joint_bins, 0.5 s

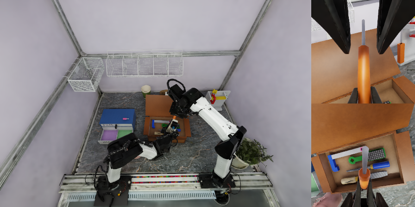R joints 39 107 118 -84 8 58, 321 -74 245, 30 8 -95, -33 -93 -18, 29. L joints -63 109 45 68 -44 14, 309 -58 179, 94 -34 2, -33 -93 -18, 15. Camera -115 52 888, 63 0 -77, -1 -100 -1

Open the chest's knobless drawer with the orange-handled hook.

117 66 32 218 102 158 80 137 95 99 111 164 84 0
